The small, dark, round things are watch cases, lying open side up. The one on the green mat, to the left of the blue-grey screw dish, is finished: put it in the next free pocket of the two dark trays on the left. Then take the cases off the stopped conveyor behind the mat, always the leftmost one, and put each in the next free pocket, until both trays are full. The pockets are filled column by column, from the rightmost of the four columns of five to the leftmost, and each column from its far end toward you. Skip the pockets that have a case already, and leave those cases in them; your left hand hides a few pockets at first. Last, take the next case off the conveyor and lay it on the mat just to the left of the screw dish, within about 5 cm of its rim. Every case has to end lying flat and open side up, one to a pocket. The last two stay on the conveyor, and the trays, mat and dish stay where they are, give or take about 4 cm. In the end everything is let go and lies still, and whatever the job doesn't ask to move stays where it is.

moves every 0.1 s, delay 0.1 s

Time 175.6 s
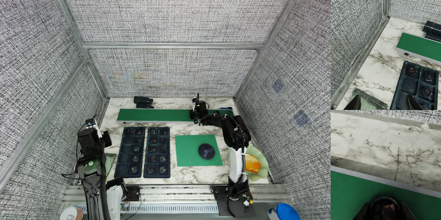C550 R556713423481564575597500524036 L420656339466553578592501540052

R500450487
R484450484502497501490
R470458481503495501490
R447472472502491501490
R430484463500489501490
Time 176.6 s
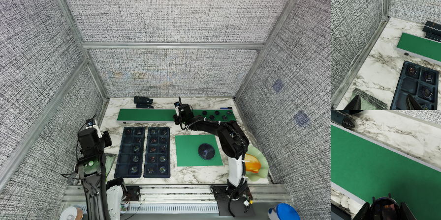C550 R516703400463565567587500549036 L420656339466553578592501540052

R427489465501492501490
R427496466500492500490
R428503463499491499490
R429506462498491498490
R429505461498491498490
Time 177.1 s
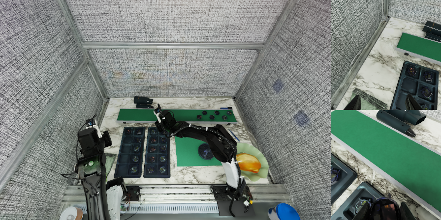C550 R483700385449562560577501564036 L420656339466553578592501540052

R428503462499491498490
R429503461499491498490
R431504462499491497490
R434506463498491497490
R448511469498493496490
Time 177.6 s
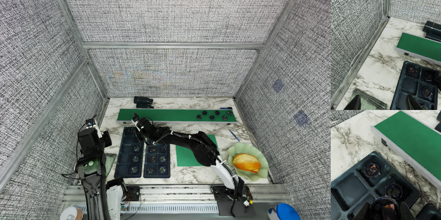C550 R449700370438560551564501576036 L420656339466553578592501540052

R461516475498495495490
R480526485497498494490
R490532493498500494490
R498533498498501495490
R499530501499502496490
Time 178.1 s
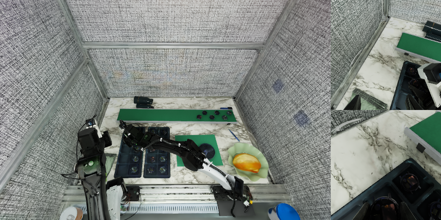C550 R437709364437562546559501580036 L420656339466553578592501540052

R499518501
R498506501
R499497501
R498493501
R498493501
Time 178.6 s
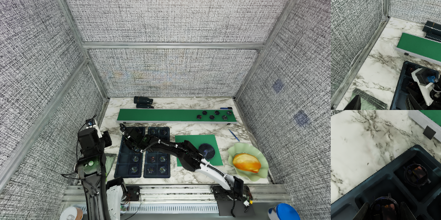C550 R437715364439565545559500580036 L420656339466553578592501540052

R498493501
R499495501
R500497501
R500497501
R500498501
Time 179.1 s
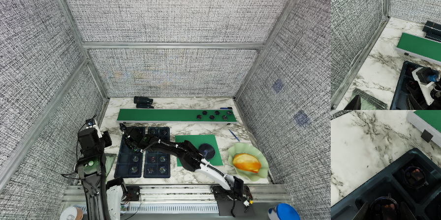C550 R437714364439564546560500580036 L420656339466553578592501540052

hold
R501502500
R502504499
R501504499
R501503499
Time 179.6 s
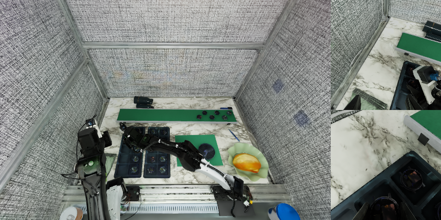C550 R437713365439563548561500579036 L420656339466553578592501540052

R501503499
R501503499
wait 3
R499504500
R498508500
R496512501
R495513501
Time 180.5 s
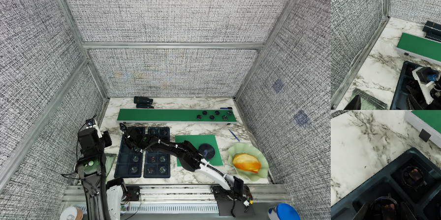C550 R437716365440565547561499579036 L420656339466553578592501540052

R494508501
R495503501
R495500500
R497499500
R497499500
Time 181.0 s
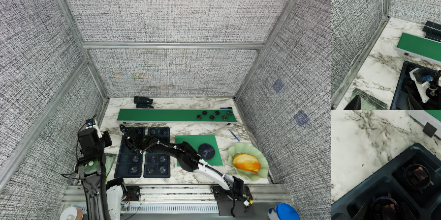C550 R436719365440564547562499579036 L420656339466553578592501540052

R497499499
R498499499
R498499499
R499499499
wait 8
R499500499500499501514
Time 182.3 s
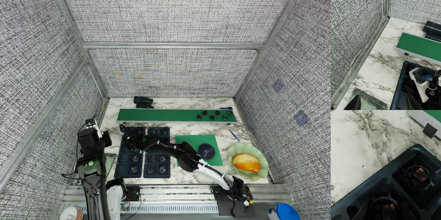C550 R436719366440564548562500579036 L420656339466553578592501540052

R499500499500499501508
hold
R501501498
R502501498
R502501498
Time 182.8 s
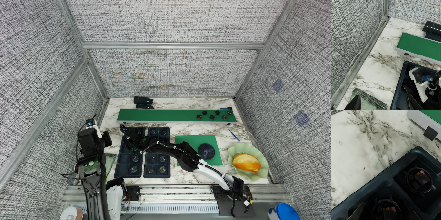C550 R435719366438562548561500579044 L420656339466553578592501540052

R503501498
R504497498
R505494498
R507482497
R509470496
